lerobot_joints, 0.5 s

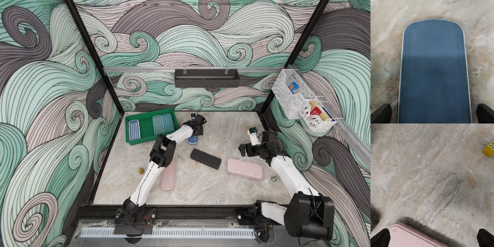R joints -7 70 45 -26 -11 -12, 329 -306 146, 64 13 -75, 19 -98 -1, 94. L joints -35 149 125 -34 -21 -29, 542 6 24, 61 1 -80, 1 -100 -1, 93. Camera -128 50 895, 65 1 -76, 1 -100 -1
{"right_j1.pos": -6.9, "right_j2.pos": 69.6, "right_j3.pos": 45.3, "right_j4.pos": -25.8, "right_j5.pos": -11.5, "right_j6.pos": -12.2, "right_grip.pos": 100, "left_j1.pos": -34.8, "left_j2.pos": 148.9, "left_j3.pos": 124.6, "left_j4.pos": -34.0, "left_j5.pos": -20.6, "left_j6.pos": -29.0, "left_grip.pos": 99}

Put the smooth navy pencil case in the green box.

{"right_j1.pos": -6.9, "right_j2.pos": 69.6, "right_j3.pos": 45.4, "right_j4.pos": -25.8, "right_j5.pos": -11.3, "right_j6.pos": -12.1, "right_grip.pos": 100, "left_j1.pos": -34.7, "left_j2.pos": 148.9, "left_j3.pos": 123.5, "left_j4.pos": -32.3, "left_j5.pos": -20.5, "left_j6.pos": -28.9, "left_grip.pos": 100}
